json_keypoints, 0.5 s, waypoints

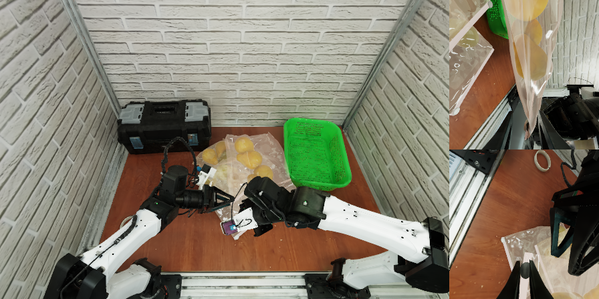R 150 16 214, 21 54 -82, 84 33 44, 11. L 206 51 217, 8 -96 -26, -16 -28 95, 32. Camera -127 67 883, 63 -1 -78, -1 -100 0
{"right": {"points": [124.4, -48.8, 311.8, 137.0, 10.3, 207.0, 163.3, 20.7, 220.7]}, "left": {"points": [196.0, 166.1, 249.1, 201.7, 43.6, 242.2, 210.2, 58.0, 192.6]}}

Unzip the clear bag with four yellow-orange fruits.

{"right": {"points": [149.2, -128.9, 316.7, 167.0, -70.8, 212.7, 183.7, -63.9, 221.4]}, "left": {"points": [194.0, 166.3, 247.5, 201.7, 44.8, 237.0, 208.2, 57.4, 194.0]}}
